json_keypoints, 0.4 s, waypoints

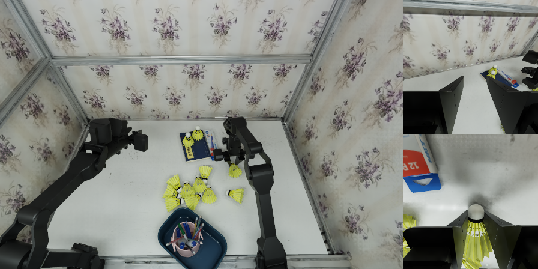R 427 -232 17, -19 -2 -98, 7 -100 1, 21. L 429 181 267, 86 -32 -40, -33 -94 4, 41. Camera -113 -68 889, 64 -2 -77, -1 -100 1
{"right": {"points": [450.0, -228.9, 134.5, 425.3, -211.3, 16.7, 428.1, -251.8, 17.0]}, "left": {"points": [326.1, 219.3, 315.0, 419.3, 152.6, 268.1, 439.5, 210.4, 265.9]}}

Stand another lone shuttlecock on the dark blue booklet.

{"right": {"points": [451.1, -226.7, 150.9, 430.1, -211.2, 32.6, 432.6, -244.1, 32.4]}, "left": {"points": [326.1, 219.4, 315.1, 419.2, 152.3, 268.4, 439.6, 210.6, 266.2]}}
